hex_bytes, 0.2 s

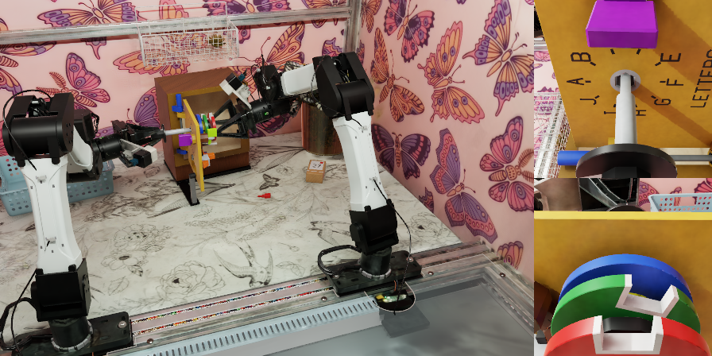R -129 505 1117, -92 23 -31, -32 0 95, 71. L -277 504 1067, 81 0 59, 0 100 0, 22. Camera 715, 0 51 86, 100 0 0

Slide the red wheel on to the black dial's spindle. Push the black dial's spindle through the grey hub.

8008008008008008004408157FC844800800800CBA
